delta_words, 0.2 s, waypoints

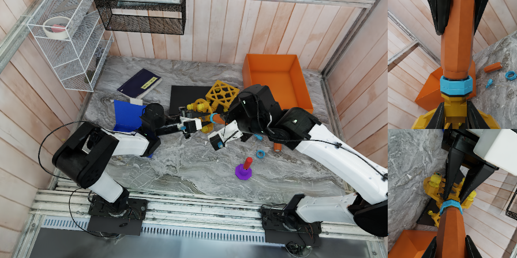R 108 621 414, -46 69 55, -50 -72 49, 29. L 54 681 458, 98 -1 22, 17 65 -74, 22. Camera 894, 1 85 52, 100 -1 0

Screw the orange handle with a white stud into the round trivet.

R left 4 down 5 away 3 tipnear 16 cw 23 tipleft 17 close 8 L right 4 up 4 near 6 tipaway 1 cw 3 tipright 1 close 22
